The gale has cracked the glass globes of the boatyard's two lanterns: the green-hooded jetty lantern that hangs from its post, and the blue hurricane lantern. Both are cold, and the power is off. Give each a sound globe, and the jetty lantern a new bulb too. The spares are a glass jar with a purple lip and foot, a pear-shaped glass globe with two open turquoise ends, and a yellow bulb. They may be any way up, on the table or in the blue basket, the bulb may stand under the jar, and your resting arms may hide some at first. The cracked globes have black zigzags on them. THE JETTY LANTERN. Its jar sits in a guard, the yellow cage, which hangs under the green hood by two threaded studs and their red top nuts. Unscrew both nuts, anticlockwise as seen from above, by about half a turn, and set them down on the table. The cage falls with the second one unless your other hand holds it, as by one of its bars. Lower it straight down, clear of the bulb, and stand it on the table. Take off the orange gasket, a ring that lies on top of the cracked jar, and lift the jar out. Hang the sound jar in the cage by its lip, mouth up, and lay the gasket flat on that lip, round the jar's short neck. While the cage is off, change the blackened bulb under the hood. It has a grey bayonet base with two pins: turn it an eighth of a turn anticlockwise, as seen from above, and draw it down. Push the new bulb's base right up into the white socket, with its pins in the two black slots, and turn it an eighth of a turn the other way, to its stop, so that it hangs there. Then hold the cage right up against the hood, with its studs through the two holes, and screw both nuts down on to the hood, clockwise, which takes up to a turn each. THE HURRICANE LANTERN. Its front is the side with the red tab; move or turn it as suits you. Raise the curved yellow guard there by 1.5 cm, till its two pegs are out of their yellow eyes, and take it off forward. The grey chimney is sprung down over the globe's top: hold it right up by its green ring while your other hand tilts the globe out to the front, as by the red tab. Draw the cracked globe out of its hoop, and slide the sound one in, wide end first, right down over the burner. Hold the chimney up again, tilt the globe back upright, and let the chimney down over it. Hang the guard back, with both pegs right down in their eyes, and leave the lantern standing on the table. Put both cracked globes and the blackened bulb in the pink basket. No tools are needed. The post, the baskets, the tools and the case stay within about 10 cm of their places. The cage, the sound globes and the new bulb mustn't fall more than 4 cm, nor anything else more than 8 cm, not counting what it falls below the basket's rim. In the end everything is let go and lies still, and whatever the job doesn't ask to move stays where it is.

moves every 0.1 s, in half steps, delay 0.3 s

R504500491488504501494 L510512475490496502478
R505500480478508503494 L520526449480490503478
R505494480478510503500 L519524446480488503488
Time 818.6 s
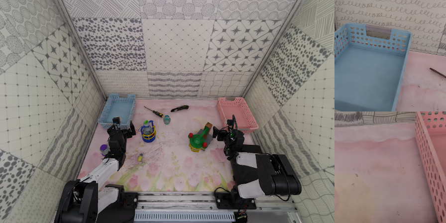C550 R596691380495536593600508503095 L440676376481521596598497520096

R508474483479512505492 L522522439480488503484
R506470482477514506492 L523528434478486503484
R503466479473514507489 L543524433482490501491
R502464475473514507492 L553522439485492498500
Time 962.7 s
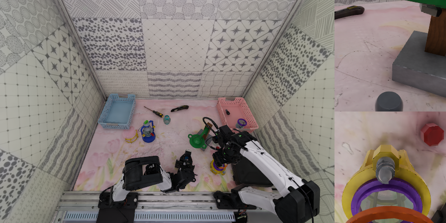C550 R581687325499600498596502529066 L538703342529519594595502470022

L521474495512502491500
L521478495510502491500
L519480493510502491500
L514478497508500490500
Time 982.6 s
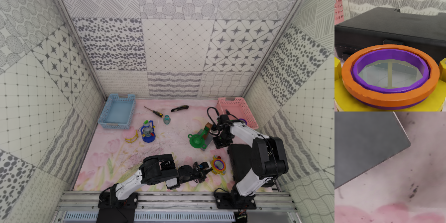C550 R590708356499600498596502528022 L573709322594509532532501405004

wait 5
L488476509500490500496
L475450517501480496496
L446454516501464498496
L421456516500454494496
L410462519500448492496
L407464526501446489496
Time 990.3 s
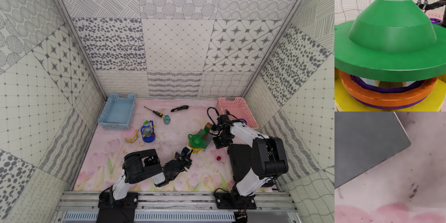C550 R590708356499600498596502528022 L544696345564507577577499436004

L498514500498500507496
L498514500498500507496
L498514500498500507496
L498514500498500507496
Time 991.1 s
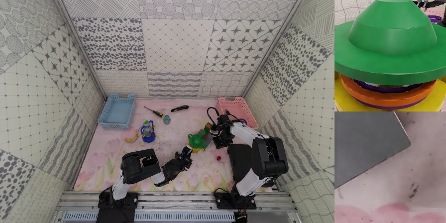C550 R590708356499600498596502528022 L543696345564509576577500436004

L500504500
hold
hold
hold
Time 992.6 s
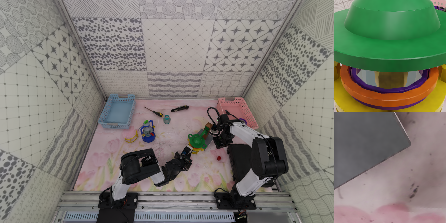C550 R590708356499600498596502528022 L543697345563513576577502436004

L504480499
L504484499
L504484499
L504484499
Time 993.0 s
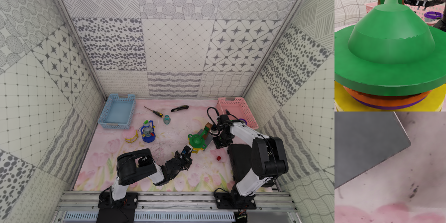C550 R590708356499600498596502528022 L543695345564512576576502436004

L504484499
L504486499
L504486499
L504488499
L501494498
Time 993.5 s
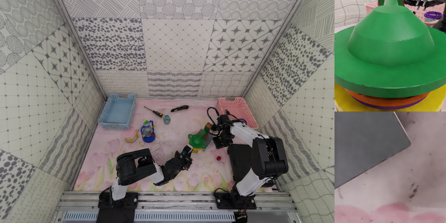C550 R590708356499600498596502528022 L543694345564512576576502436004

hold
hold
hold
hold
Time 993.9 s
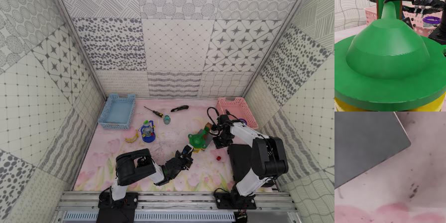C550 R590708356499600498596502528022 L544692345564510576576501436004

hold
R505470497
R513442495500498500500 L498504500499500502496
R519414493
R518416499504498501500
R517408496506496500500 L498500500
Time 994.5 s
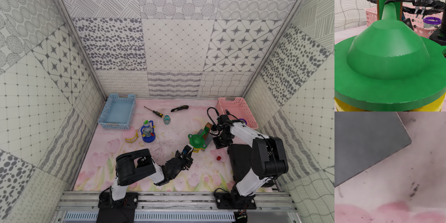C550 R591707355499600495596503528022 L544692345564510576577501436004

R515406488502494501500 L498496500
R517396485502492500500 L498490500500500500496
R514412488502494500500 L498490500
R505412478502486500500 L498492500
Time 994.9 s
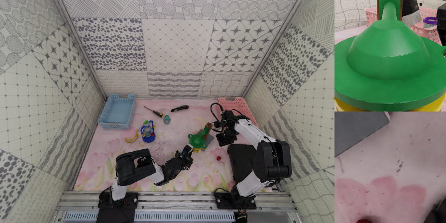C550 R593696356499600497596502529022 L544692345564510576577501436004

R499410471498480499500 L498492500
R494398468500474498500 L498490500
R480392478506464499500 L498492500
R465398482510454499500 L498490500
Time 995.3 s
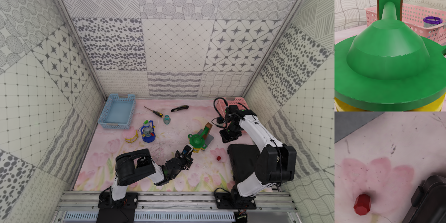C550 R594684355499600496594502533022 L544692345564511576577501436004

R451412486512446499500 L498492500
R448426489512444499500 L498492500
R447438493514444498500 L500492500
R446442497516444500500 L500492500
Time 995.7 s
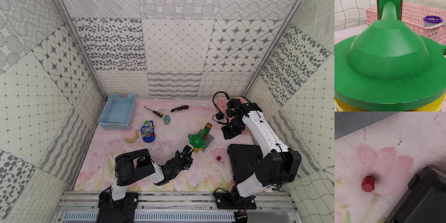C550 R589671355499600501587501550022 L544692345564511576577502436004

R444448500516444500500 L500492502
R443452502516444500500 L500492500
R441456503516444500500 L500492500
R439462503515444500500 L500492500
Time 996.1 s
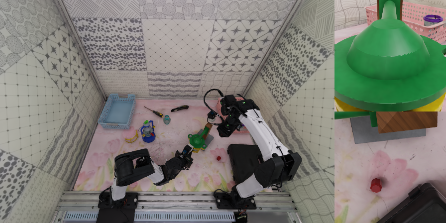C550 R580664355498600505569498572022 L544692345564512576577502436004

R435470504512444499500 L500492500
R434476507510444499500 L500492500
R432486507508444498500 L500492500
R432492507508444498500 L500496500
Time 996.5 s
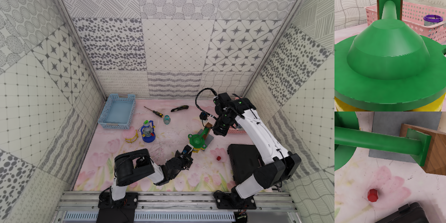C550 R570659355496599511547492588022 L544692345564512576577502436004

R431500505505444497500 L500496500
R429504506503442495500
R428510508501442496500
R430516508499446494500
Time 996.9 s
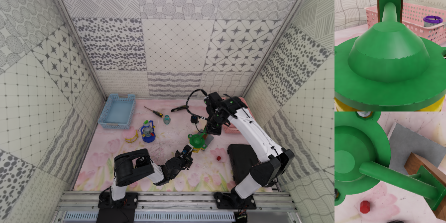C550 R559659355495599511521491597022 L544692345564511576577502436004

R450510505499460496500
R455508503500466498500
R464504503500470498500
R462504504500472498500
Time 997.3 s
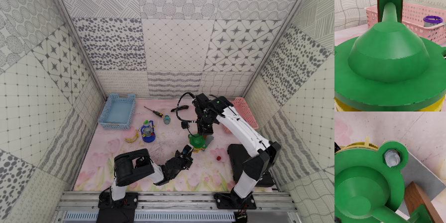C550 R548664356496600507495493600022 L544692345564511576577502436004

R466504503500474498500 L500496500
R473504499500478498500
R483502498500484498500
R487504499498490499500
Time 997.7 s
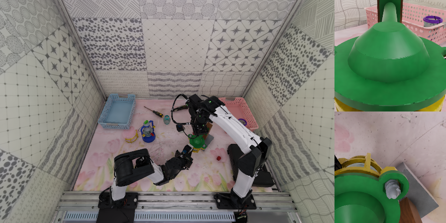C550 R543666357497600505482494598022 L544692345564511576577502436004

R490506501498492499500
R490510501498494499500
R491510498498494499500
R491504498
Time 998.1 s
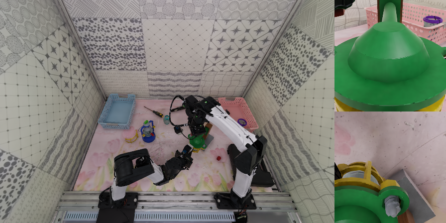C550 R542668357498600504478496597022 L544692345564511576577502436004

R491502498
R491502498
R491500498
R491500498
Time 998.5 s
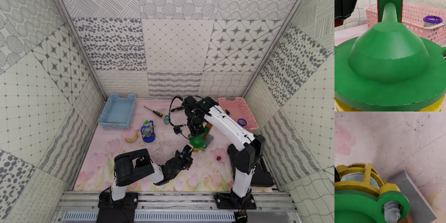C550 R541669357499600503477497597022 L544692345564511576576502436004

R493500498
R494498500
R496498499
R496498501
R498496500
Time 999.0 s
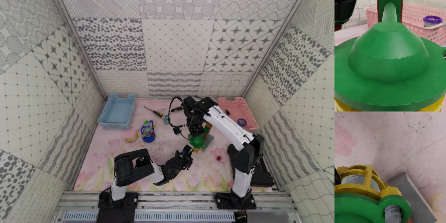C550 R541669357499600502475498597022 L544692345564511576576502436004

R498496500
hold
hold
hold
hold
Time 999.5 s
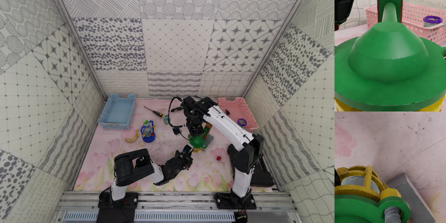C550 R540669357499600503475497597022 L544692345564511576576502436004

R498506500498500499500
R497512503495500497500
R497518503495500495500
R500522500493500496500
R503516495493500496500
R503514495495502497500
R505516495493502496500
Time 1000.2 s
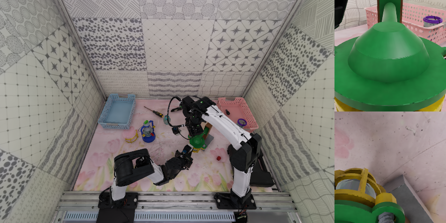C550 R539671358500600501475499597022 L544692345564511576576502436004

R505516495493502496500
R505514495493502496500
R503514495495502497500
R503514495495502497500
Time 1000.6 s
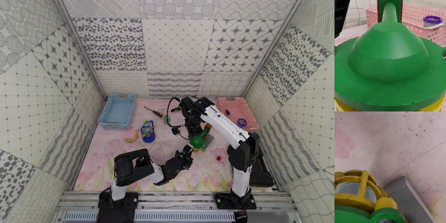C550 R539672358501600500475500597022 L544692345564511576576502436004

R503514495495502497500
R503514495495500497500
R505514495495500497500
R503514495493546498500
R503514495494592500500
R503512495494630500500
R503512495494650501500
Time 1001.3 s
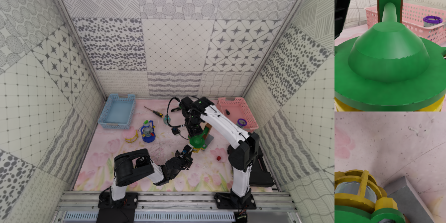C550 R539672358501600500478500598022 L544692345564511576576502436004

R501514496494614501500
R501514496494574501500
R499514496494586501500
R500514498494614501500
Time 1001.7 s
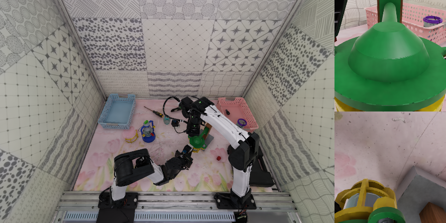C550 R541672359500600500537500593022 L544692345564511576576502436004

R498514499495644503500
R498514499495658503500
R500510502496666501500
R503508503498670500500
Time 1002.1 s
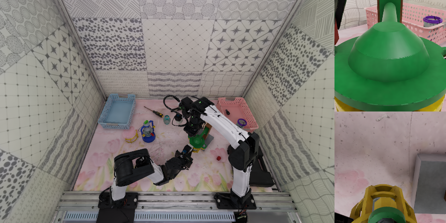C550 R541673359499600498575502566022 L544692345564511576576502436004

R503508503498672500500
R503508503498674500500
R503508503498674500500
R505508503498674500500
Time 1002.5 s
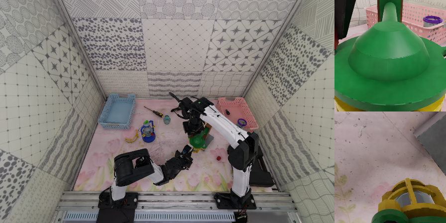C550 R542673358497600499600503493022 L544692345564511576576501436004

R505508503498674500500
R504506501498674500500
R506506500498626499500
R506506500498580499500
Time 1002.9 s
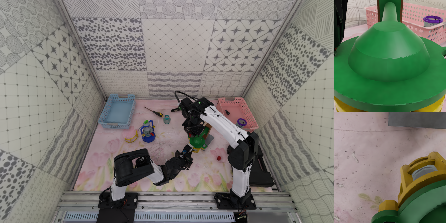C550 R542673357497600502563503423022 L544692345564511576576502436004

R506506500500542498500
R506506500500522498500
R506506499499512496500
R506506499499506496500
